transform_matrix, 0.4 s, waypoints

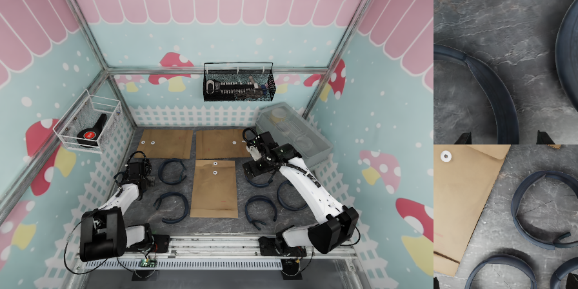R 273 -174 220, 34 15 -93, 43 -90 1, 93. L 282 367 50, 52 19 -84, 9 -98 -16, 48. Camera -151 -6 914, 63 1 -78, 2 -100 1
right matrix: 0.838 0.427 0.339 0.273 0.398 -0.904 0.155 -0.174 0.373 0.005 -0.928 0.220; gripper: 0.093
left matrix: 0.852 0.086 0.517 0.282 -0.013 -0.983 0.185 0.367 0.524 -0.165 -0.836 0.050; gripper: 0.048

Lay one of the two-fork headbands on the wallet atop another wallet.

right matrix: 0.838 0.427 0.339 0.273 0.398 -0.904 0.154 -0.174 0.373 0.005 -0.928 0.220
left matrix: 0.847 0.101 0.521 0.290 -0.007 -0.979 0.202 0.369 0.531 -0.175 -0.829 0.022; gripper: 0.047
